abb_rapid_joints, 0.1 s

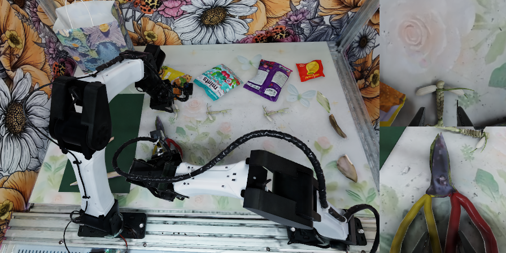R joints 77 131 90 -24 40 51, 221 159 22, 71 16 -69, 26 -96 5, 29. L joints -14 122 92 -56 17 74, 397 152 41, 0 -30 -95, -100 -2 1, 34. Camera -20 30 702, 45 7 -89, 3 -100 -6
T_ROB_R: MoveAbsJ [76.9,131.1,90.3,-24.2,40.2,51.2], vmax, fine, tool0;
T_ROB_R: g_MoveTo 29.4;
T_ROB_L: MoveAbsJ [-13.6,122.1,92.3,-55.6,17.3,73.8], vmax, fine, tool0;
T_ROB_L: g_MoveTo 33.6;

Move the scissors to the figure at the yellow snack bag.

T_ROB_R: MoveAbsJ [76.8,131.4,90.5,-23.5,41.1,50.9], vmax, fine, tool0;
T_ROB_R: g_MoveTo 0.0;
T_ROB_L: g_MoveTo 33.9;
